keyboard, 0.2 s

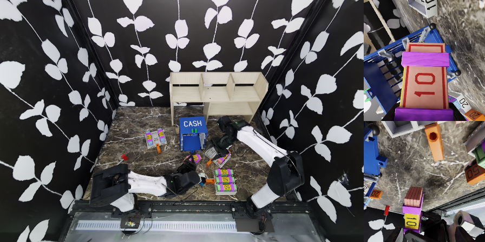R 157 733 375, -53 84 -14, 43 11 -90, 61. L 43 763 351, 25 36 90, -48 85 -21, 51. Camera 883, 1 77 64, 100 -1 0

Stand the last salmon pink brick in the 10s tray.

R> a1 r1 w1 e1 L> d9 f1 s2 e1 j2 x16
